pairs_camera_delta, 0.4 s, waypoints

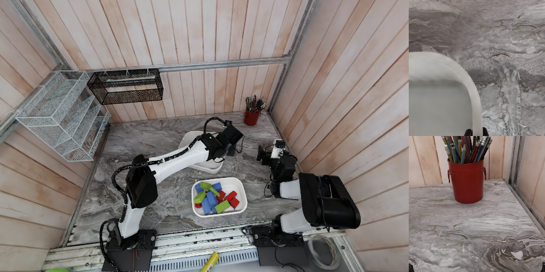R 330 60 812, 4 -65 76, 100 5 -2, 95. L 104 44 770, 25 -3 97, 95 20 -24, 6. Camera 805, -3 -63 -78

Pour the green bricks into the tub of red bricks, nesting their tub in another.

R: position x=+0 y=+0 z=+0 | L: position x=-6 y=+5 z=+4 rotation rx=+1.2 ry=-3.5 rz=+2.9 grip=-6
